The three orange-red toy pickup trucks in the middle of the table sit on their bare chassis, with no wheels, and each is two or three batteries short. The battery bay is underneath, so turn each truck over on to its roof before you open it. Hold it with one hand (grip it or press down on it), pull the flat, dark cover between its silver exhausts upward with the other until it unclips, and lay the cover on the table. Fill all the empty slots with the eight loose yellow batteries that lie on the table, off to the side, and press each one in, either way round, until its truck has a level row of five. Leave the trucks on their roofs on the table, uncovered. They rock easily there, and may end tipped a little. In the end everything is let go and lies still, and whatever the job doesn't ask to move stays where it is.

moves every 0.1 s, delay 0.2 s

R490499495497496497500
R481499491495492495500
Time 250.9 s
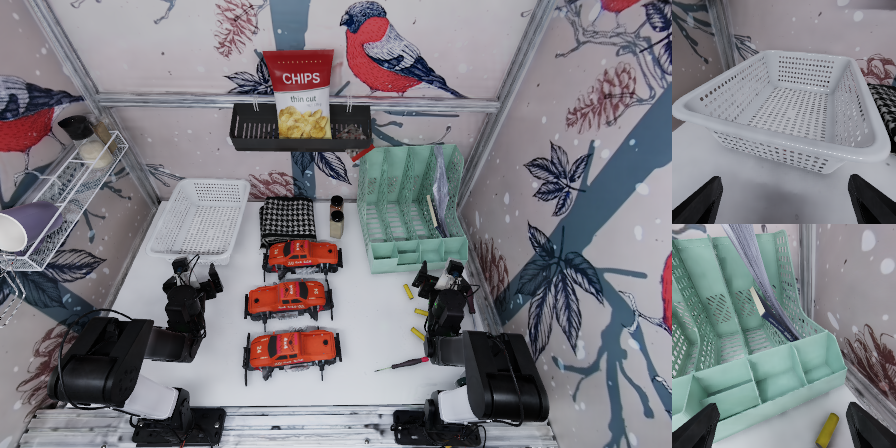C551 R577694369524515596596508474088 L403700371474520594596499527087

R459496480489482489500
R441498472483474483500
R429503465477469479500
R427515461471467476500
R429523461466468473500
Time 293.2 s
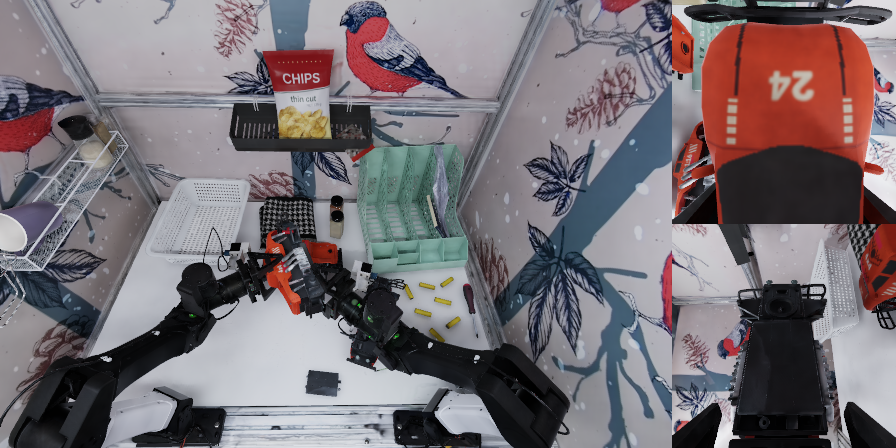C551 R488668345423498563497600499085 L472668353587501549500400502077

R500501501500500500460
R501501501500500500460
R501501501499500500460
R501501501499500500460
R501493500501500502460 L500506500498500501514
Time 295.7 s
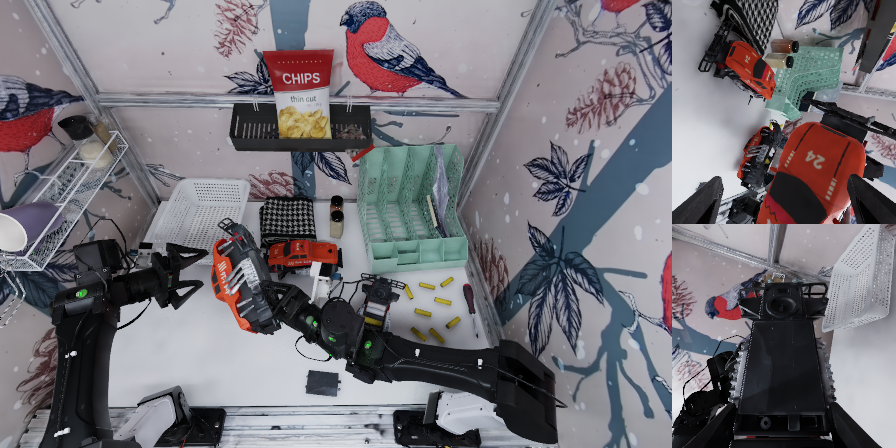C551 R463653327420503559523594527062 L427658344566547559532412534086

R475565482520511443490 L517541460468510520500
R491576492522510444490 L533545469470509519500
R503581500522510444490 L529544478472504521500
R515577507522509449490 L520546485475499523500
R518567509521508453490 L514546490477498525500
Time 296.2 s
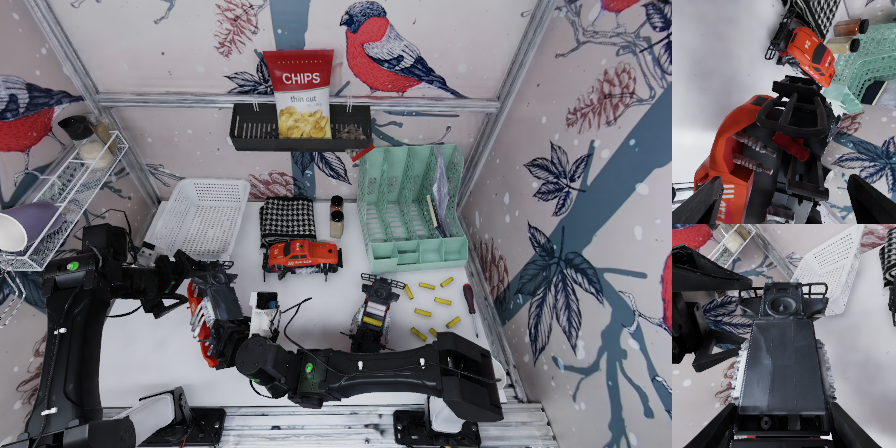C551 R445671316433531568569559541062 L428665335552577538562436545086

R520559506517504459490 L510549492477498526500
R520556504514502462490 L508550493478498527500
R521550501509500468490 L506551490479500528500
R522547500506500473490 L504550487480501529500
R523541499503500477490 L500546486482502527500
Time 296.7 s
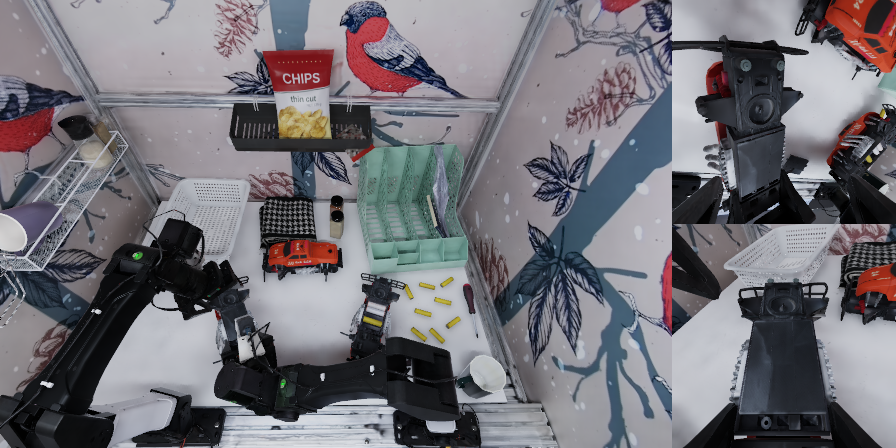C551 R446697316454546576588512547062 L441679335530594518582465545086

R524539498501499478490 L498543485483503526500
R527541496500499477490 L492534485485501522500
R528544495499498476490 L489526484487500519500
R528543496499498477490 L485518484488499515500
R528543496499498477490 L484513483489498513500
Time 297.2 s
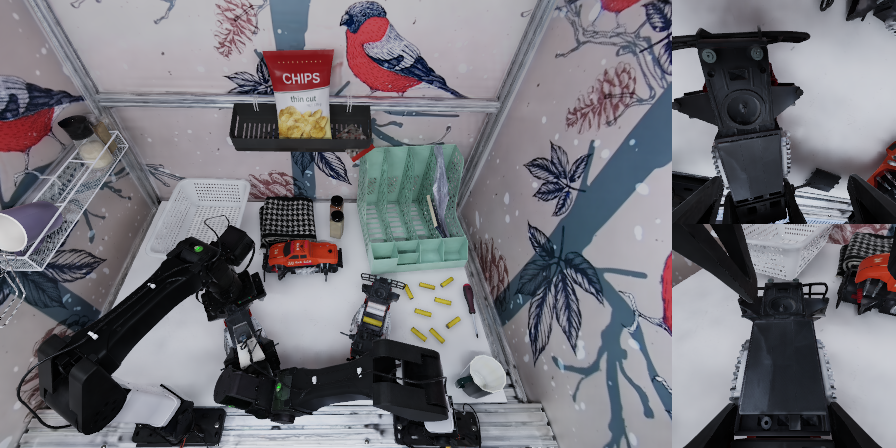C551 R447703316456549575588505548062 L447691335511599508590487541086

R528543496499498477490 L483511482490498511500
R528543496499498477490 L484509482490499510500
R528543496499498477490 L484509482489499510500
R528542496499498478490 L485509481489499510500
R527540497499499479490 L486509482490499509500
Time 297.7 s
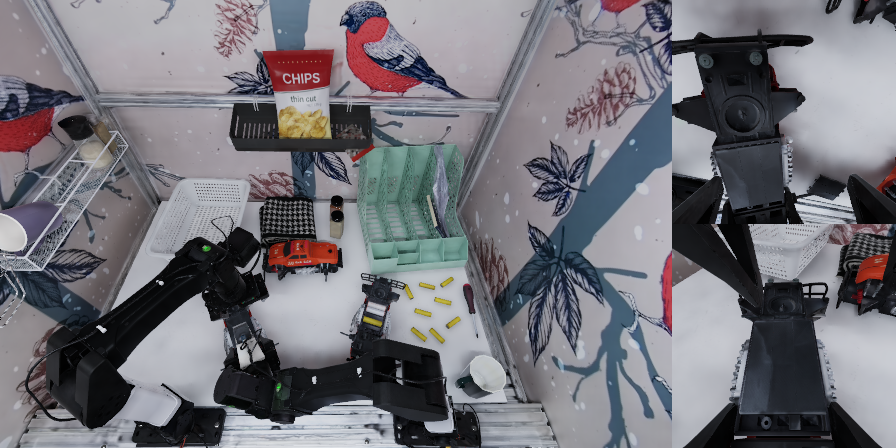C551 R447703316456549576588504548062 L447692336508599508590490542086

R527540497498499479490 L488506483491499507500
R527540497498499479490 L490503486493499505500
R527540497498499479490 L492502488494500503500
R527540497498499479490 L495502492496500502500
R527540497498499479490 L498502495
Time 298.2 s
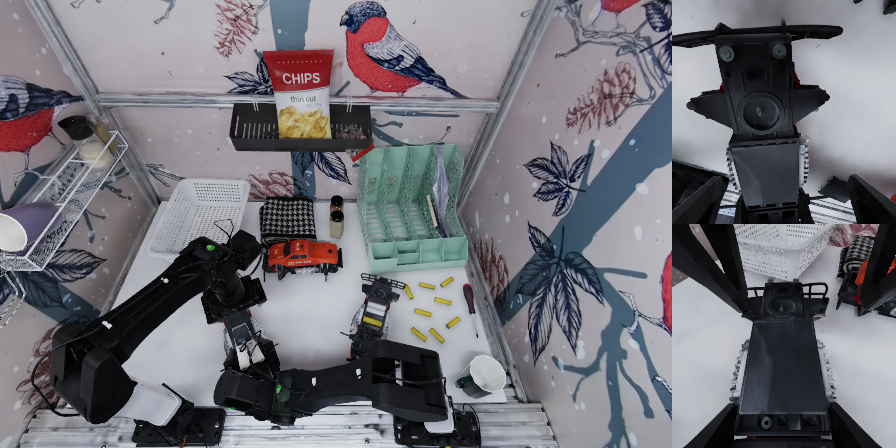C551 R447703316456548576587503548062 L444694332501600501590499543086

R527540497497499479490 L500501498
R527540497497499479490
R527540497497499479490
R527540498498499479490
R527540498498499479490 L499505499501498501493
